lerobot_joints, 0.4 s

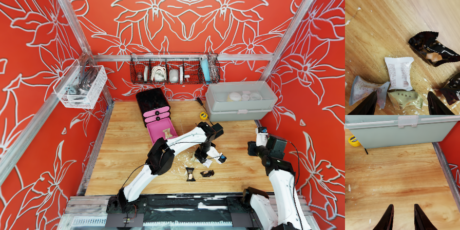R joints -18 45 35 -30 -9 -8, 264 -363 162, 76 -8 -64, -10 -99 1, 31. L joints -58 136 126 -76 11 71, 228 -115 73, -13 -15 -98, -78 63 0, 67. Camera -122 69 874, 64 0 -77, 0 -100 -1
{"right_j1.pos": -17.6, "right_j2.pos": 45.3, "right_j3.pos": 34.9, "right_j4.pos": -30.2, "right_j5.pos": -9.2, "right_j6.pos": -8.3, "right_grip.pos": 33, "left_j1.pos": -57.6, "left_j2.pos": 136.1, "left_j3.pos": 125.6, "left_j4.pos": -75.8, "left_j5.pos": 10.9, "left_j6.pos": 70.8, "left_grip.pos": 73}

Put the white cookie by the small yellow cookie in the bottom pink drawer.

{"right_j1.pos": -17.6, "right_j2.pos": 45.3, "right_j3.pos": 34.9, "right_j4.pos": -30.2, "right_j5.pos": -9.2, "right_j6.pos": -8.3, "right_grip.pos": 33, "left_j1.pos": -57.5, "left_j2.pos": 136.1, "left_j3.pos": 125.6, "left_j4.pos": -74.8, "left_j5.pos": 11.1, "left_j6.pos": 70.7, "left_grip.pos": 74}
